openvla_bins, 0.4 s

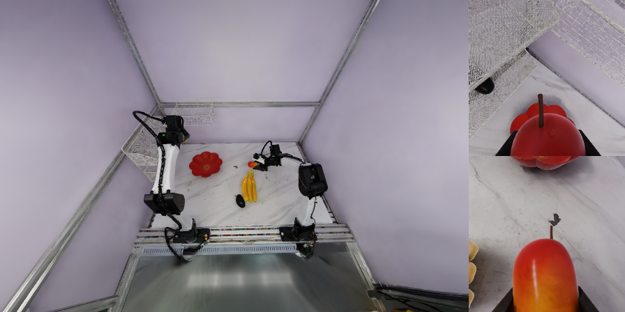R 149 68 957, -76 24 60, 16 -83 53, 45. L -313 -113 757, -29 -17 94, 77 -62 13, 44. Camera 872, 0 -64 -77

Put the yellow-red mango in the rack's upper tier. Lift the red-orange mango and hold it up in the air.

111 118 119 141 115 128 0 107 114 118 143 120 118 0
